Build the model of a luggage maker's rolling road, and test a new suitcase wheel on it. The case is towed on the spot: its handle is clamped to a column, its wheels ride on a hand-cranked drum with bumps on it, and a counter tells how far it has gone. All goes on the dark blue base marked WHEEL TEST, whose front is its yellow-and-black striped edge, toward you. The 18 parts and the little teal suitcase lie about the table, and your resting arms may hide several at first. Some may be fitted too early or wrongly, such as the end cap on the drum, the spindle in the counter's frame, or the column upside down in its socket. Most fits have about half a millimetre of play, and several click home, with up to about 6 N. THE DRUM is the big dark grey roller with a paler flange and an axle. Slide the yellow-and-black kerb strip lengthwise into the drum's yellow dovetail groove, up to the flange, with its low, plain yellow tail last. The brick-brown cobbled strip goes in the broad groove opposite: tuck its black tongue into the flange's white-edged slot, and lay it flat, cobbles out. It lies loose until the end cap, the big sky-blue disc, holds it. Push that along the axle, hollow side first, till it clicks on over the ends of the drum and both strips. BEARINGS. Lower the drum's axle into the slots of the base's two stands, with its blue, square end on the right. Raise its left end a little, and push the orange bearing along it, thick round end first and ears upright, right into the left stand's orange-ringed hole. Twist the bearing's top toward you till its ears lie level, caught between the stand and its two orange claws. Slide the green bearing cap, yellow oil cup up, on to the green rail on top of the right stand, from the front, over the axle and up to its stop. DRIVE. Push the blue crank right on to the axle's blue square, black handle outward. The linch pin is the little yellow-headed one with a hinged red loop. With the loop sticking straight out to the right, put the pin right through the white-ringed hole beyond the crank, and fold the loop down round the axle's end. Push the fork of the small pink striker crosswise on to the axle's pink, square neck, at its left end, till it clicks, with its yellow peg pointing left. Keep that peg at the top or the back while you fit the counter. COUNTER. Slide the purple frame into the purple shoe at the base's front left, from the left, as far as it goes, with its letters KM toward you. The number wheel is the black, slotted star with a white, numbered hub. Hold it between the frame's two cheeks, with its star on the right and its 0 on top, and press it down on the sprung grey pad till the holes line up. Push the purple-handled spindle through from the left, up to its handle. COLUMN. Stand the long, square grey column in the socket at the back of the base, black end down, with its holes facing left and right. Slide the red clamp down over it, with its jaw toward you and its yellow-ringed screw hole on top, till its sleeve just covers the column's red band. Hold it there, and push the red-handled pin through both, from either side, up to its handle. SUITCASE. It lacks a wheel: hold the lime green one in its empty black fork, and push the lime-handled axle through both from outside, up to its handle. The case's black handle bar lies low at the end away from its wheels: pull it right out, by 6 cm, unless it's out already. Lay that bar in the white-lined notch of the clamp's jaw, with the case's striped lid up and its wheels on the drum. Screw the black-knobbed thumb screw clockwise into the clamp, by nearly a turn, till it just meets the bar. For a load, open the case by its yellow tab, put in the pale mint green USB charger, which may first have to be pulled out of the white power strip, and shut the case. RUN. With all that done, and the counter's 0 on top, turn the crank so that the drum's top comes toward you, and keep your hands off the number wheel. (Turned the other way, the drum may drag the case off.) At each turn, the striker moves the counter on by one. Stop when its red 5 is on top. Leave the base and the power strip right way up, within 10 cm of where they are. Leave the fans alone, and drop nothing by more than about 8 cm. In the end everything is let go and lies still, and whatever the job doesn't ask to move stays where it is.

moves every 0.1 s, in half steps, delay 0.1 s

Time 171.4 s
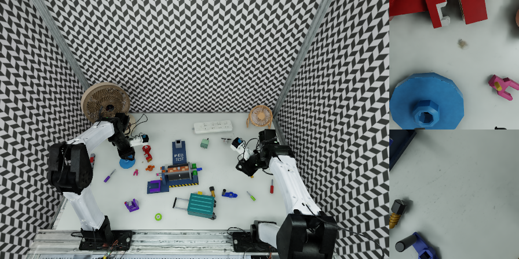C551 R549681341461587530573510568027 L419701365507600502547499412042

R538490498498530486500 L453516509496494511500
R538486498500530486500 L453516507496494511500
R536486500500528486500 L454516505495494509500
R533490501500524488500 L462512502495496507500
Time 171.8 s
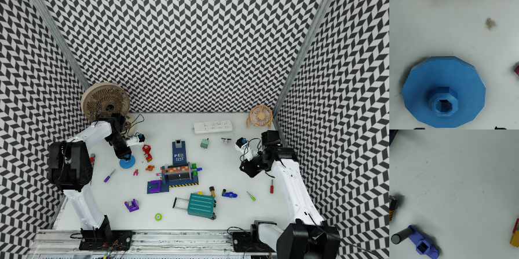C551 R553680340468589533581507559027 L413703367503600503550501414042

R525494506500518490500 L473508498495498505500
R525490506502518490500 L481506497495500505500
R525490506502518490500 L488504498495500505500
R529488504502520490500 L490504498
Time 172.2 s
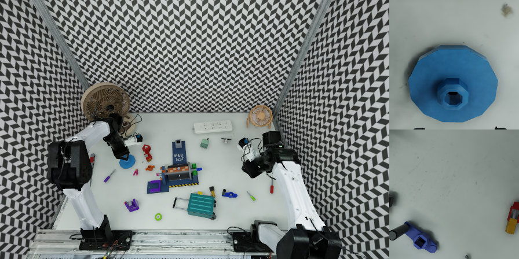C551 R555679338473590534585506553027 L410704367501600503552502414042

R529486504502520490500 L490504498
R529486504502520490500 L491504495
R523488506502516490500 L491502493
R520490509505512491500 L493502491
